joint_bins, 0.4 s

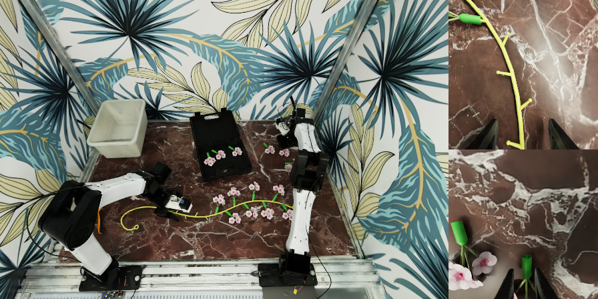R joints -12 147 133 -58 -10 -29, 561 -387 24, 31 12 -94, 32 -95 -1, 23. L joints -27 100 54 -40 33 82, 221 90 28, -21 -52 -83, -94 34 2, 54. Camera -99 -74 880, 60 -2 -80, -2 -100 1

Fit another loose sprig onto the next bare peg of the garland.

128 128 124 132 128 128 63 127 130 126 133 128 127 151
